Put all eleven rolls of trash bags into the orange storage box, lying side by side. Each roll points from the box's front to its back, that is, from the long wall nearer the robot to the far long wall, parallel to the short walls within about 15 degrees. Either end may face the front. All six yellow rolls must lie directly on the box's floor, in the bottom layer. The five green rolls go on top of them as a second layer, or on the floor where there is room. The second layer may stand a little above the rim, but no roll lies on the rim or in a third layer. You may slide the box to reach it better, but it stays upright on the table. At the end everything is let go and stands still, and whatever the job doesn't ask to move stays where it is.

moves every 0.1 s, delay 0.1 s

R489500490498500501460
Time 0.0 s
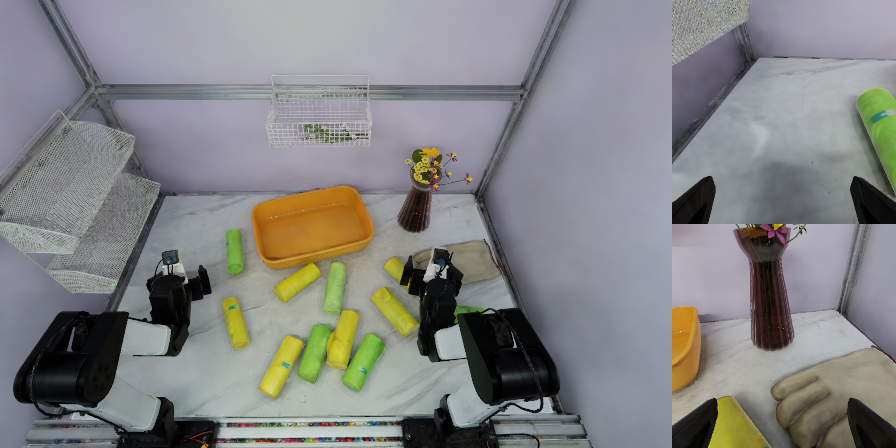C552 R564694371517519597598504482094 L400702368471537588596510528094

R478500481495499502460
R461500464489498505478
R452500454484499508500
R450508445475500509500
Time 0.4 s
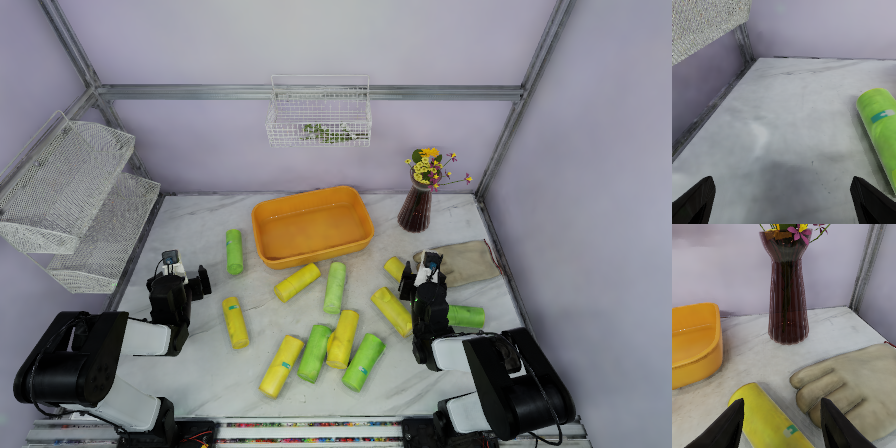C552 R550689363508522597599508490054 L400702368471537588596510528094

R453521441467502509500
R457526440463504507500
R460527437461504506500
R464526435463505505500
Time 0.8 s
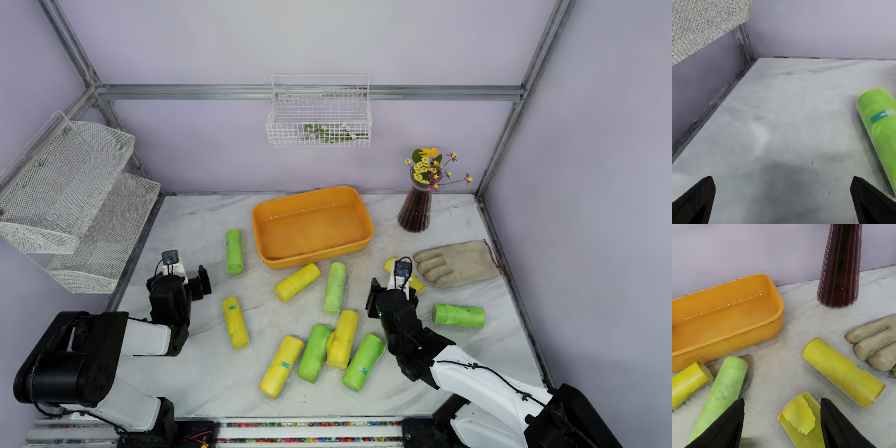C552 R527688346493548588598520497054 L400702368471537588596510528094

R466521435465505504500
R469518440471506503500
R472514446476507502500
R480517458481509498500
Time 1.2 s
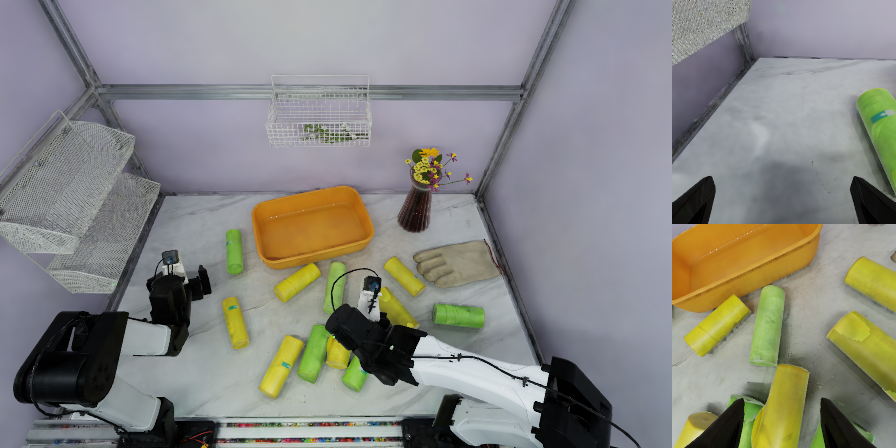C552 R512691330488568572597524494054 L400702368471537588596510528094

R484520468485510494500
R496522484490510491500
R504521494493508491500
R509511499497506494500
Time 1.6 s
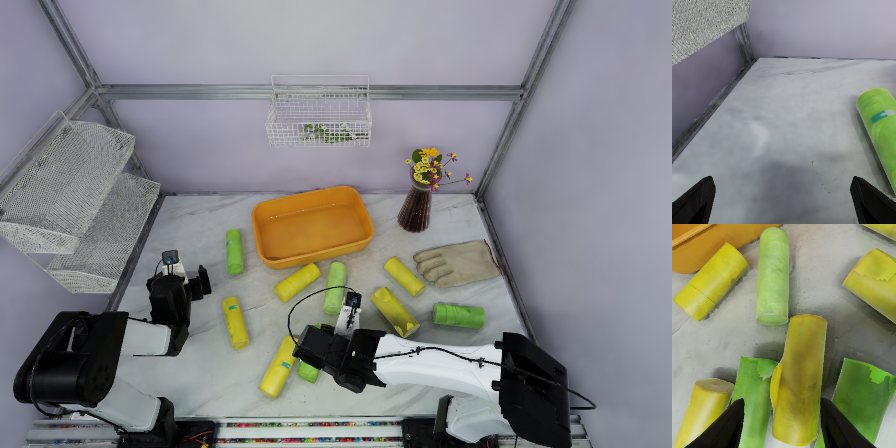C552 R504698322495578562597518485054 L400702368471537588596510528094

R507503500499504497500
R505498500500502498500
R505498500500502498500
R505498500500501497500
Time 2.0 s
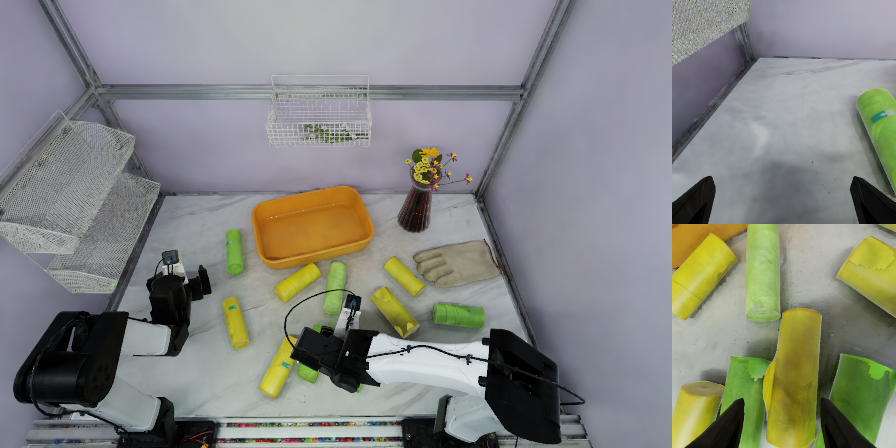C552 R504700322498580561597517482054 L400702368471537588596510528094

R505498500500501497500
R504498500
R503498501
R502498501
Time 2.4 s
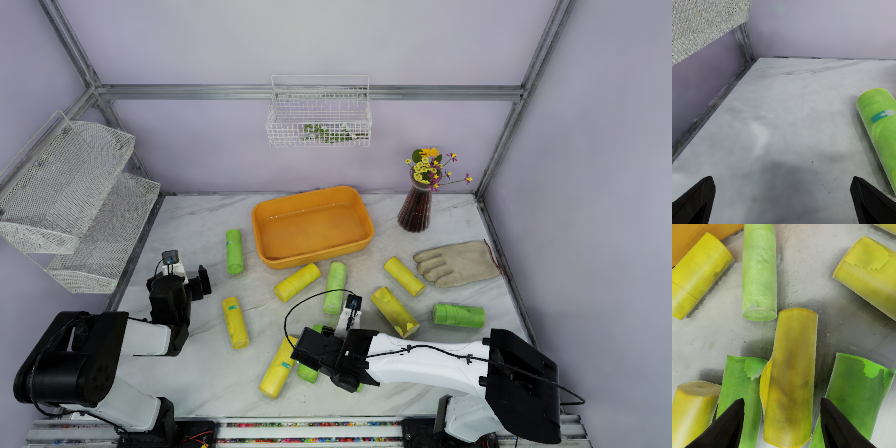C552 R505700321499580560597515481054 L400702368471537588596510528094

R501499501
hold
hold
R501499502
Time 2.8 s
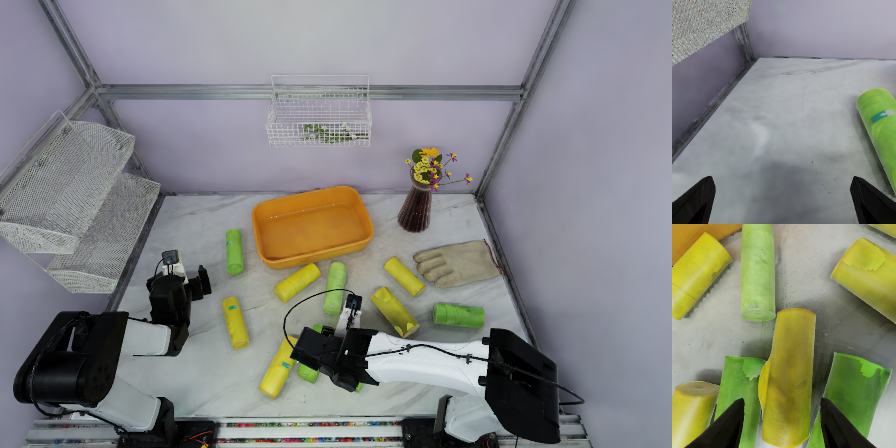C552 R506700321500580560597514481054 L400702368471537588596510528094

hold
hold
hold
R499512503499502498500
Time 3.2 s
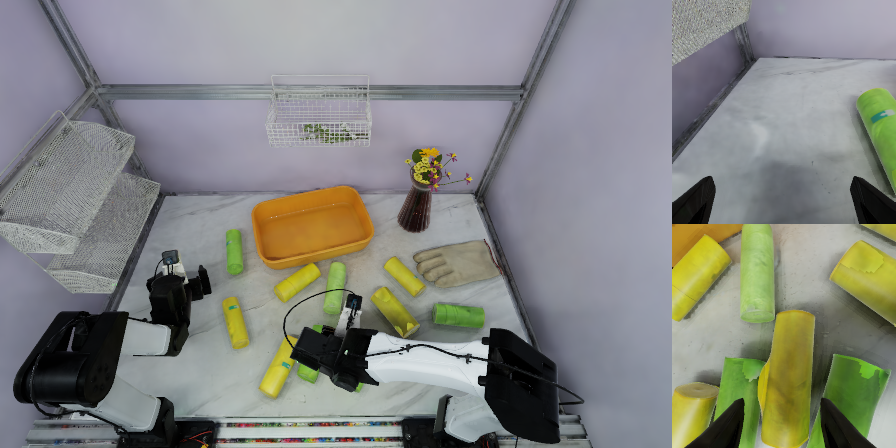C552 R506700321500580560597514481054 L400702368471537588596510528094

R499524506497504495500
R500532508496506493500
R500531510496507493500
R499522509498506496500
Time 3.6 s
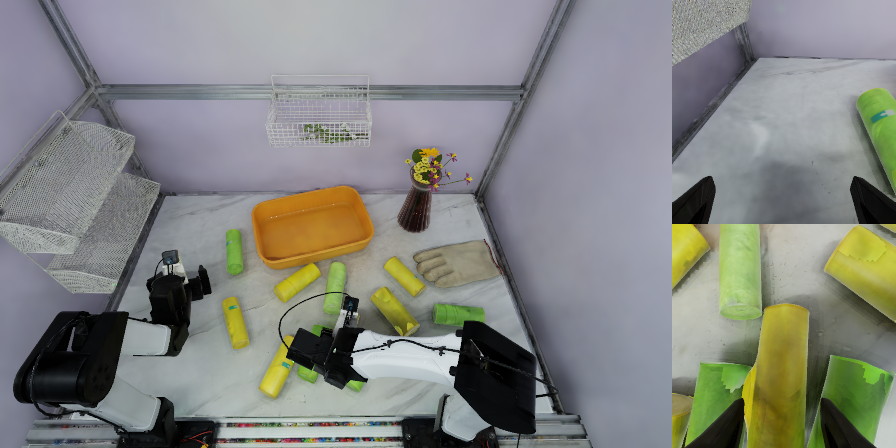C552 R507708323510581557597504477054 L400702368471537588596510528094

R498517508499505498500
R499514507499504499500
R500514507499504499500
R501515507499503499500
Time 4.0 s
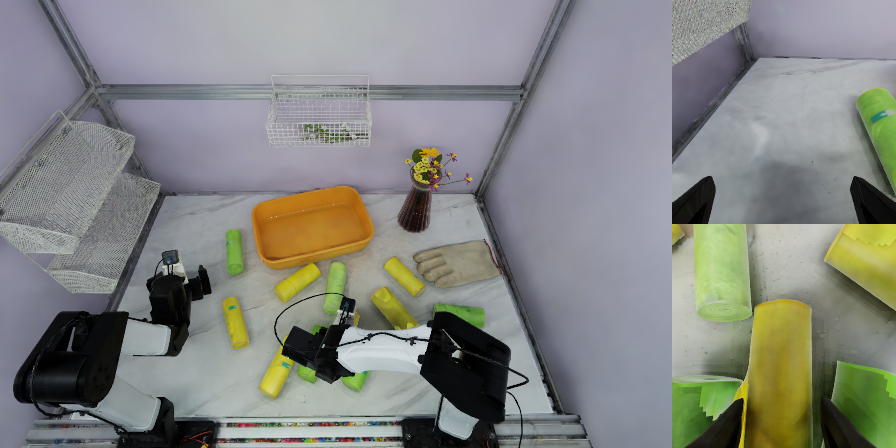C552 R507714325516582555596499472054 L400702368471537588596510528094

R501515506
R500511504
R500507502
R501506500
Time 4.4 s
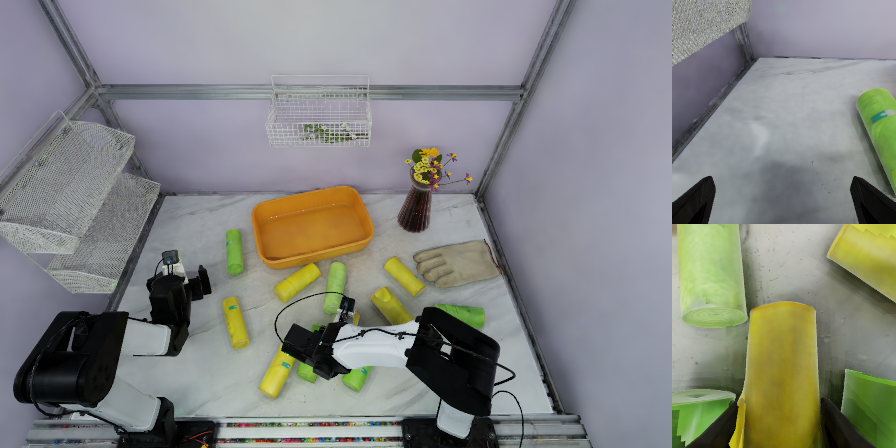C552 R506717327517582555596500471054 L400702368471537588596510528094

R503506499
R503506499
R503506499
R503505499
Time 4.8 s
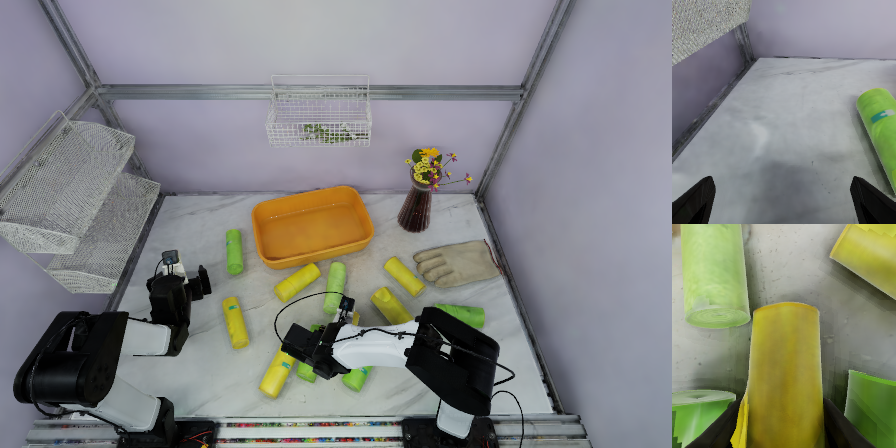C552 R506717327517582555596500470054 L400702368471537588596510528094

R503504499
R503503499
R503502498
R503501498
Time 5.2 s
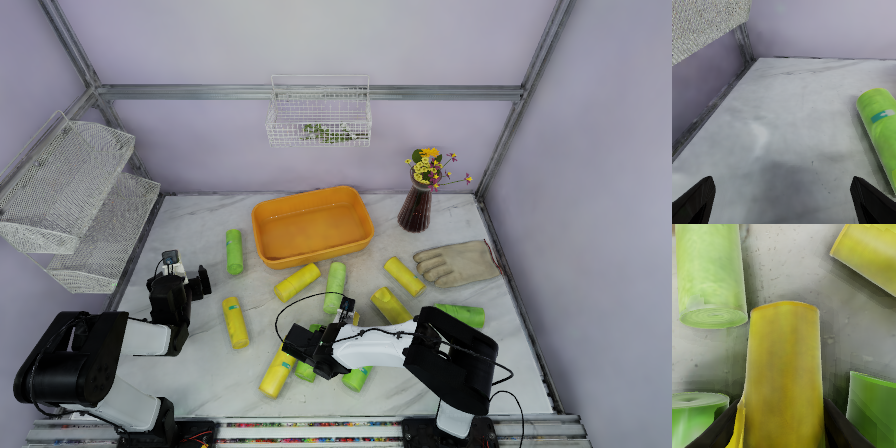C552 R506718327517582555595500470054 L400702368471537588596510528094

R502501498
hold
hold
R501500499499500499480
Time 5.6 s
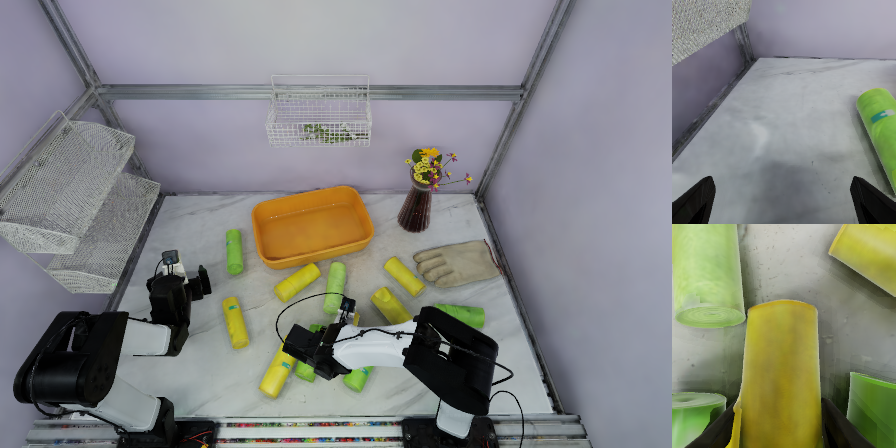C552 R507718327517582555596500470054 L400702368471537588596510528094

R501501499500500499480
R501500499500500500488
R500500499500500500492
R500484499500500500474
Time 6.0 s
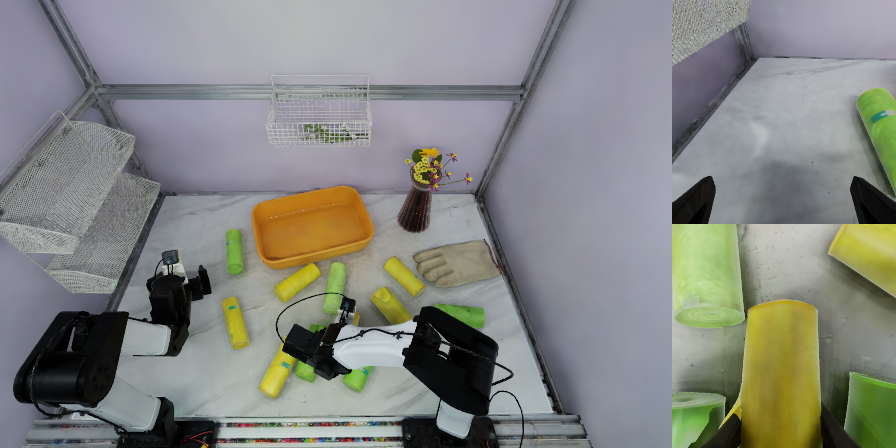C552 R507718327517582555596500470042 L400702368471537588596510528094

R500469499500500500474
R500444507500498499476
R495420517502497502476
R496420540504493501476
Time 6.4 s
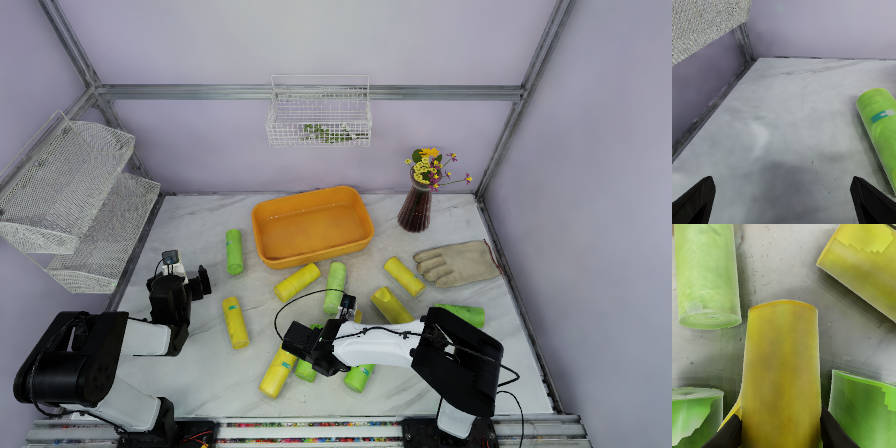C552 R508711327520582554596496471041 L400702368471537588596510528094

R503431556504490498490
R509458571503485493490
R506474578503481492490
R498485584504477492490
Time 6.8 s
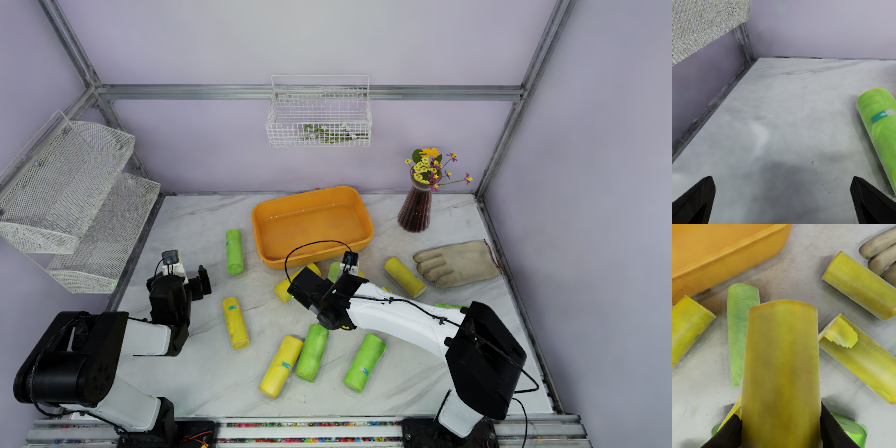C552 R511693345519580556597494475041 L400702368471537588596510528094

R489489589506475494490
R484487593508474496490
R483483596510474498490
R483481598511474499490
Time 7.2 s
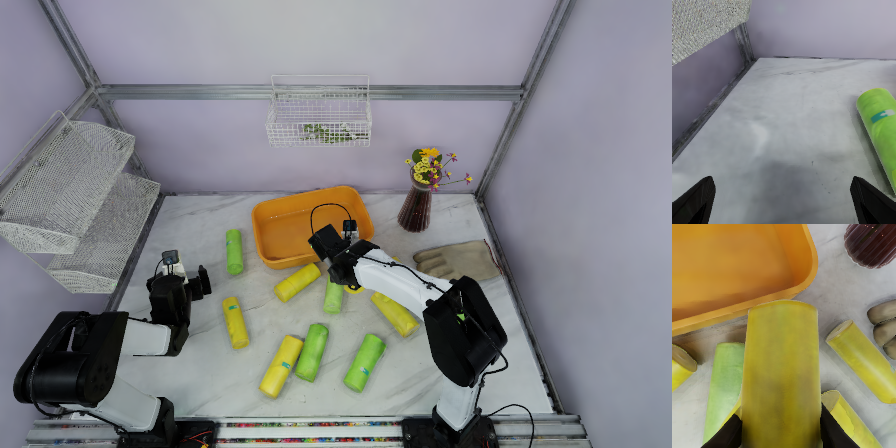C552 R515695370518580557598483493041 L400702368471537588596510528094

R484481599512475499490
R484483593512477500490
R484485587511479500490
R484486574510483501490
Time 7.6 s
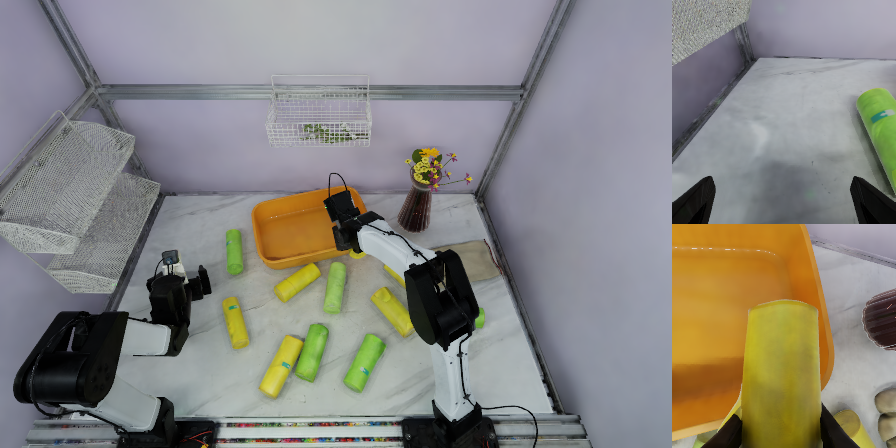C552 R516697397511579561597478511040 L400702368471537588596510528094

R485486565510486502490
R487486549509489503490
R488486539508491503490
R489484526507494504490
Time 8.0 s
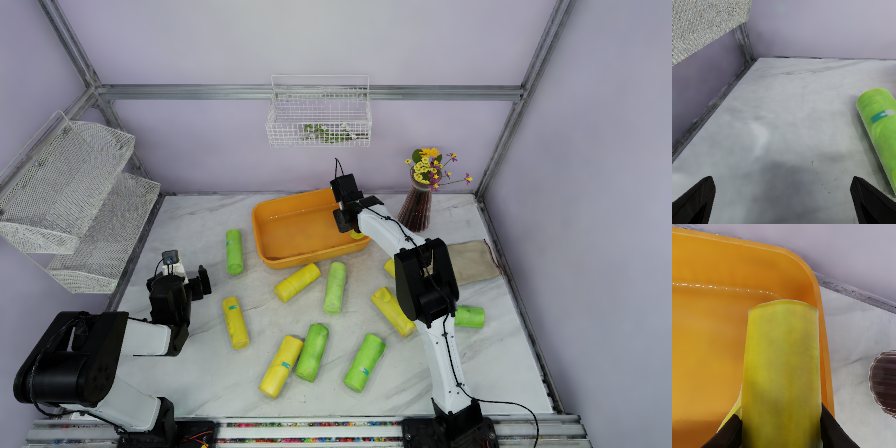C552 R515699414505577564595476521040 L400702368471537588596510528094

R489482519507496504490
R490482513507497505490
R490481513507497505490
R490481513507498505490
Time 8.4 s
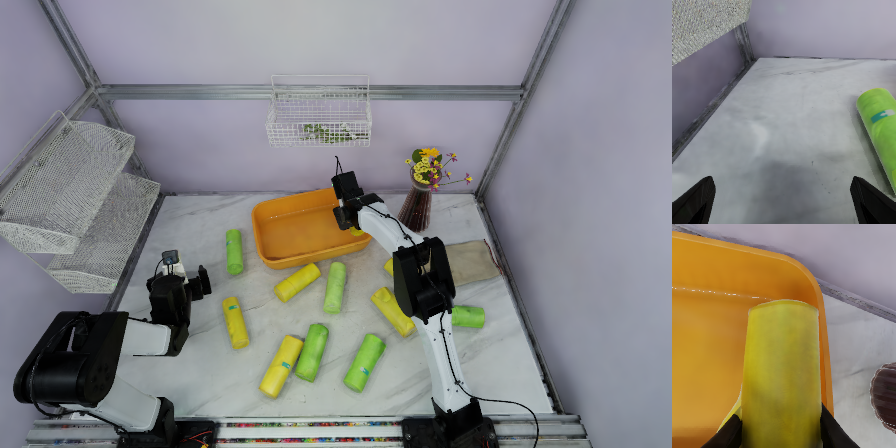C552 R515700416504577564594475524040 L400702368471537588596510528094

R491481513507498505490
R492483512507499505490
R494488510506499504490
R497492507504500502490
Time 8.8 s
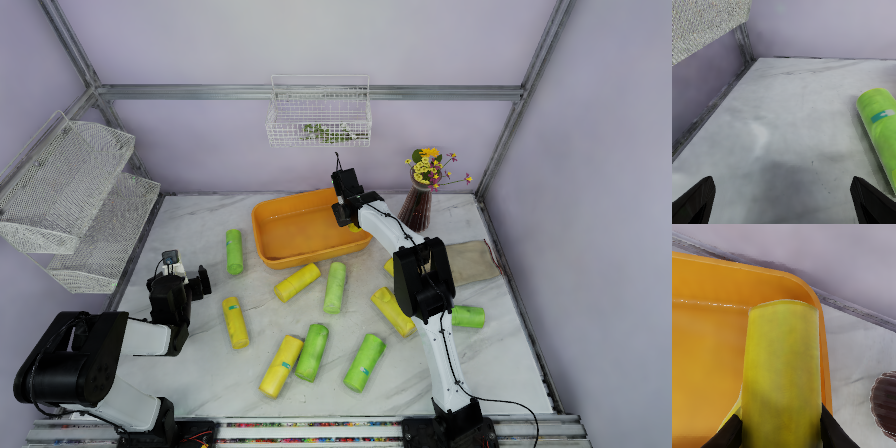C552 R513697418501575566594477525040 L400702368471537588596510528094

R499495504
R500496502
hold
hold
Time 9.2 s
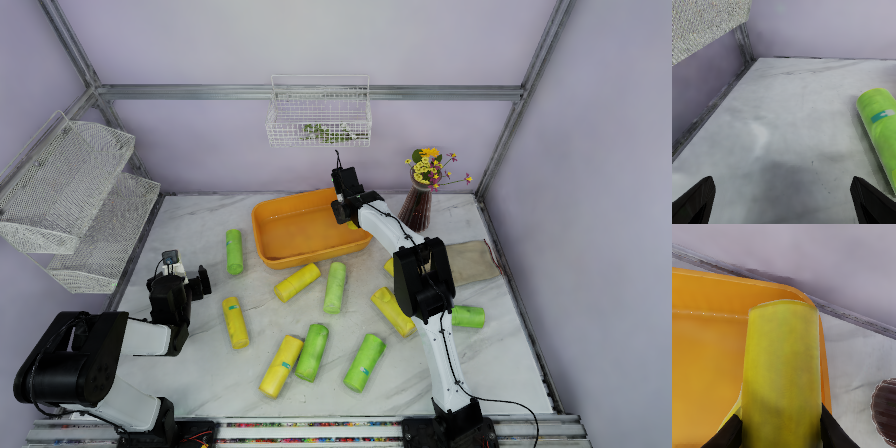C552 R512696420499573569594478524040 L400702368471537588596510528094

hold
R504512501498501499490
R506523503496501498490
R506536503494501497490
R505546501491501496490
R503543498491501496490
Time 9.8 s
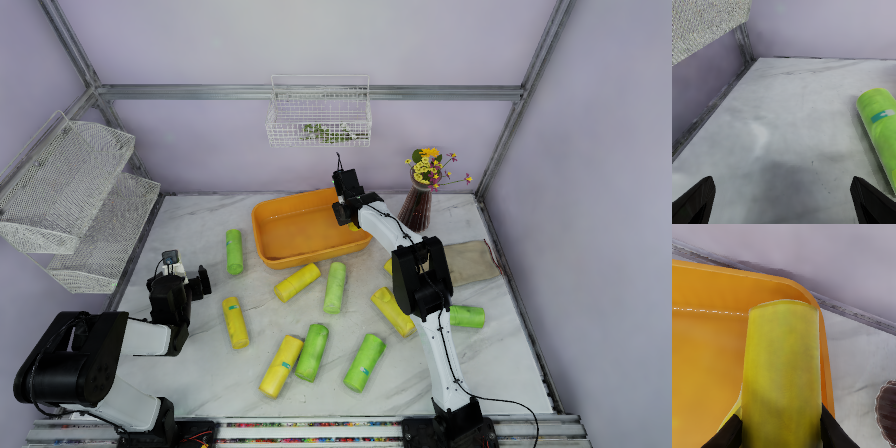C552 R514701421501575567594477524040 L400702368471537588596510528094

R502535497492501497490
R503525496494501497490
R504520496495501498490
R506519497496501498490
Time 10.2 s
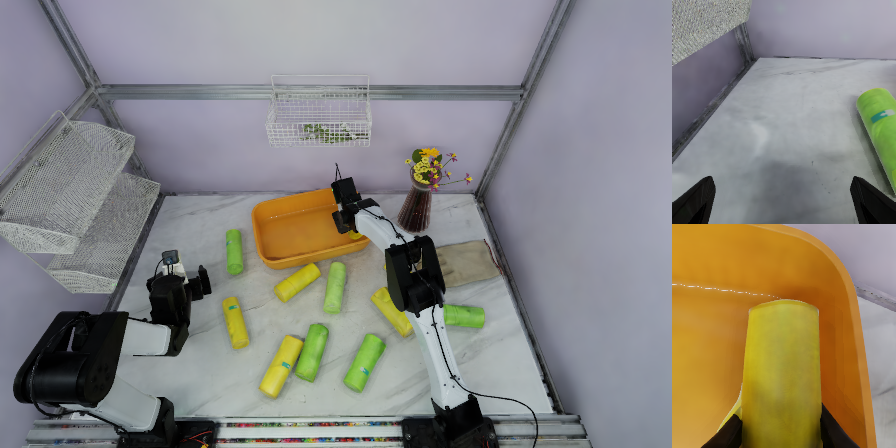C552 R514711421503578562594476525040 L400702368471537588596510528094

R508520497496501498490
R507517497496501498490
R505514497497500499490
R503511496
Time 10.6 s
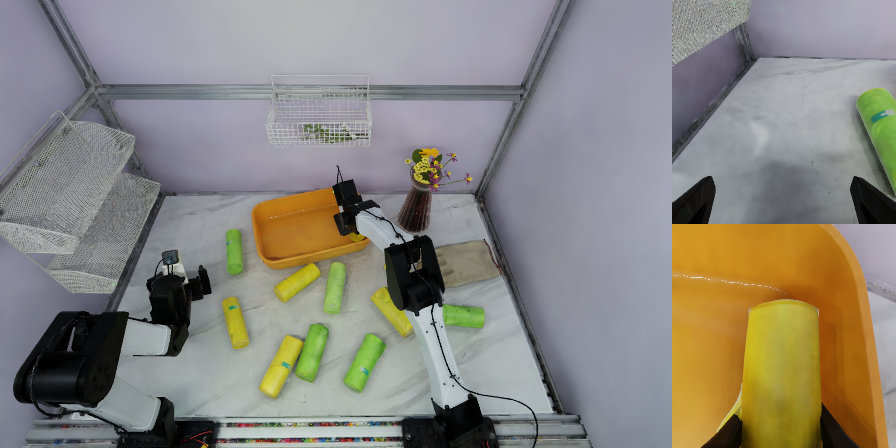C552 R516715421504579561594476525040 L400702368471537588596510528094

R501509496
R501509495
R501510494497500499490
R501510494497500499490
